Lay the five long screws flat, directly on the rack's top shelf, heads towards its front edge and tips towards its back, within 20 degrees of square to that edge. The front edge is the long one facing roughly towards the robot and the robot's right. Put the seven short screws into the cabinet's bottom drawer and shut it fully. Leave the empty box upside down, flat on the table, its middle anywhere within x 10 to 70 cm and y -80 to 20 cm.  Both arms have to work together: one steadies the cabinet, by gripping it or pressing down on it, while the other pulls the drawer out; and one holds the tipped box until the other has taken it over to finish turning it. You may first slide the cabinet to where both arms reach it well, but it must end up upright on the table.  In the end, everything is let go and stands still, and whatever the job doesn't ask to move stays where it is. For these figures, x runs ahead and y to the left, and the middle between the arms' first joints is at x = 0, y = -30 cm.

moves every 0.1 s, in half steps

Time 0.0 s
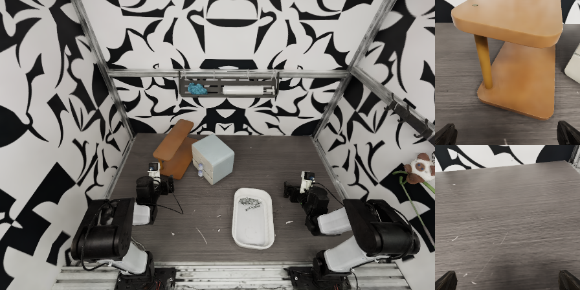C546 R601690369501537593600506497088 L445686375501538593600499499087

R500470500
R500440500
R481434521490490490488
R462450545476480482488
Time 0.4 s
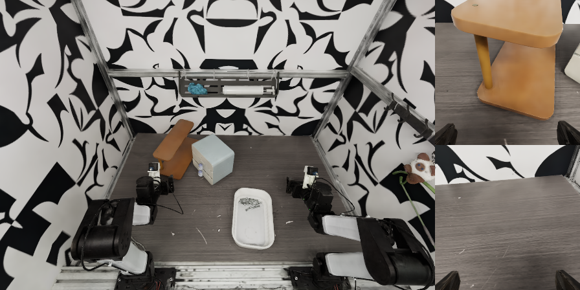C546 R600679372500534594600505498080 L445686375501538593600499499087

R427496555449460464482
R402524550429446447488
R386536526420432438483
R379540502419422432488
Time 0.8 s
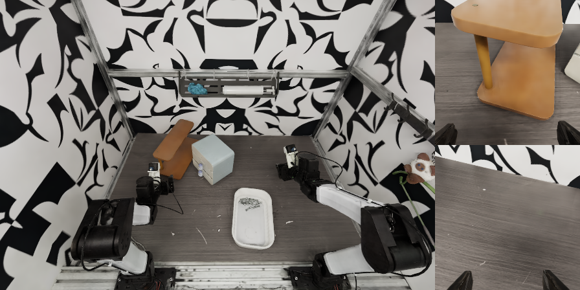C546 R584673385487556582596485525057 L445686375501538593600499499087

R386544462419416432482
R389546436419410432488
R398540409421406436492
R405534392422402439500
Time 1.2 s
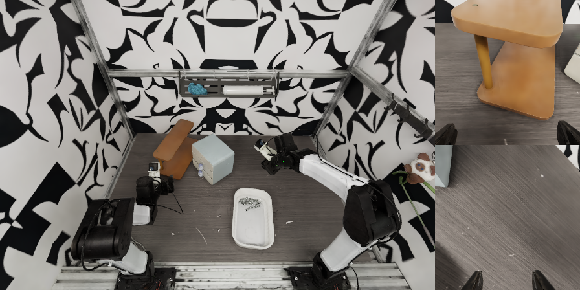C546 R566673385481581556573473563042 L445686375501538593600499499087

R421536376425402445500
R434536367428402449500
R462550374436420459500
R479556389446436469500
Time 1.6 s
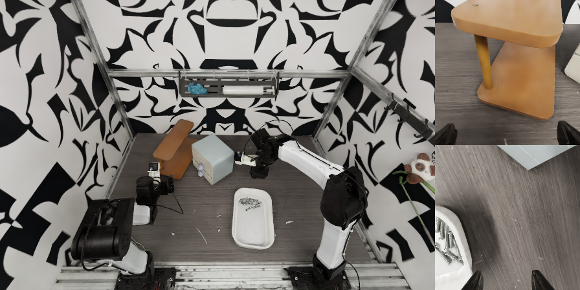C546 R550677371487597519525485596041 L445686375501538593600499499087

R499544418463460481500
R505524447475478490500
R505508471484488495500
R504506477488492497500
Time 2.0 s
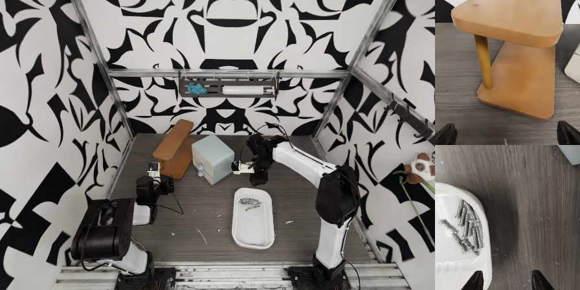C546 R550681366491599509514492599041 L445686375501538593600499499087

R502504480489494498500
R501504482488496500500
R499504486491496499500
R499502490493498500500
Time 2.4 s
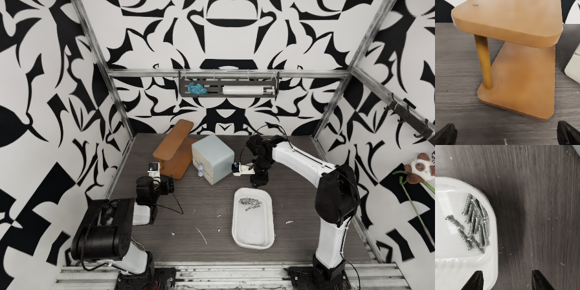C546 R551681364492600505512496599041 L445686375501538593600499499087

R499500495
hold
hold
hold
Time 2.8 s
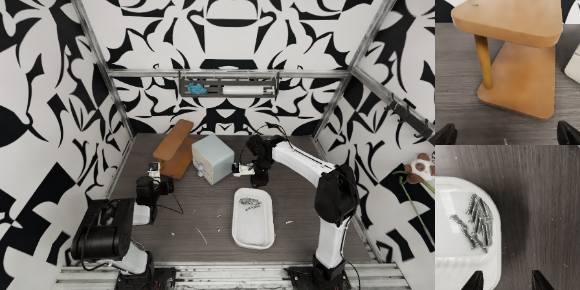C546 R551681363491600503511498599041 L445686375501538593600499499087

hold
R499506497
R498510492502502501500
R498520487
R498530483502504501500
R496530486
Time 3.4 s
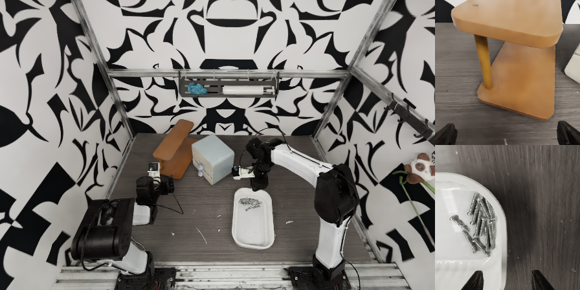C546 R551686361493600501511500599041 L445686375501538593600499499087

R495526493505506503500
R495526501507506504500
R496530502507504504500
R496528502507504504500
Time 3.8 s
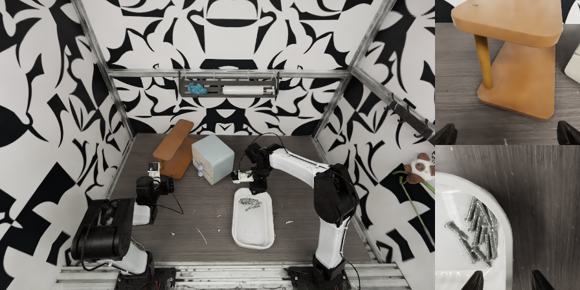C546 R551691360492600501512499599041 L445686375501538593600499499087

R496526502505504503500
R496514502506504501500
R496508502506504501500
R498506499
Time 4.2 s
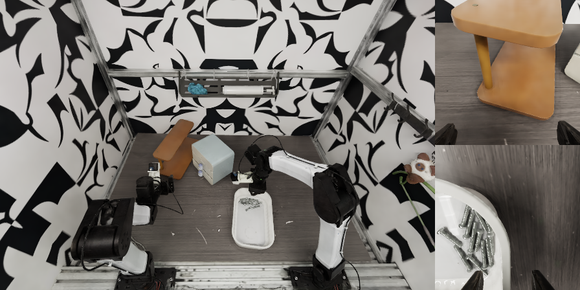C546 R550693361491600503512498599041 L445686375501538593600499499087

R500506496
R502504497
R503504495
R502500497
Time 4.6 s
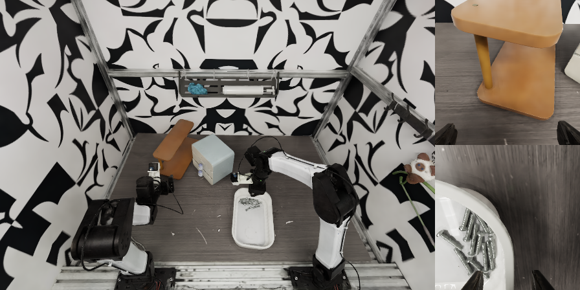C546 R550695360491600503512498599041 L445686375501538593600499499087

R502494501
R501492503
R502492504
R502492501
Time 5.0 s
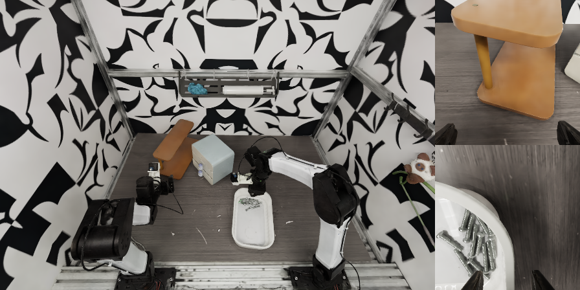C546 R550694361491600504513497599041 L445686375501538593600499499087

R502494501
hold
hold
hold
